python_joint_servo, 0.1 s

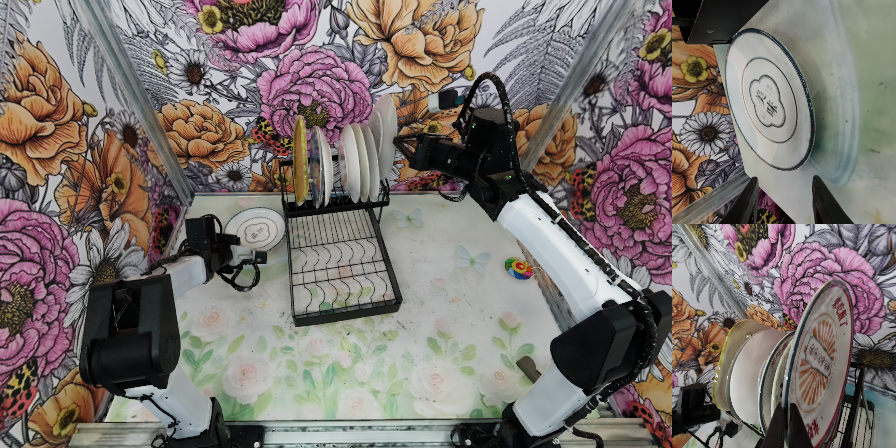R joints 16 100 102 -11 -30 20, 484 -83 413, 70 70 -15, 60 -68 -43, 4. L joints 8 100 55 -1 12 102, 450 333 84, 70 -10 -71, -70 11 -71, 39. Camera -65 57 794, 65 -1 -76, -1 -100 0
right.servo_j([0.280, 1.744, 1.785, -0.190, -0.519, 0.355])
right.gripper.move(0.004)
left.servo_j([0.144, 1.752, 0.966, -0.018, 0.209, 1.782])
left.gripper.move(0.039)

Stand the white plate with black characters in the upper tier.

right.servo_j([0.281, 1.735, 1.784, -0.174, -0.519, 0.355])
right.gripper.move(0.000)
left.servo_j([0.144, 1.764, 0.968, -0.035, 0.202, 1.779])
